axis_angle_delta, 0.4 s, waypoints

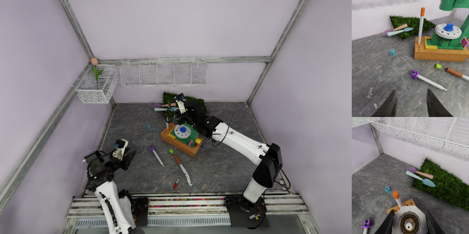R 405 40 301, 78 46 -43, 51 -86 1, 38. L 222 287 200, 78 -46 -42, -50 -87 1, 38. Camera -113 59 888, 63 -1 -78, -2 -100 0

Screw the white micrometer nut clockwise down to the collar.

right position: 0.1 -0.7 -0.7; rotation: 0.02 0.05 -1.00 15.7; gripper: 3.2
left position: 0.0 0.0 0.0; rotation: 0.46 0.32 0.83 0.2; gripper: 3.9
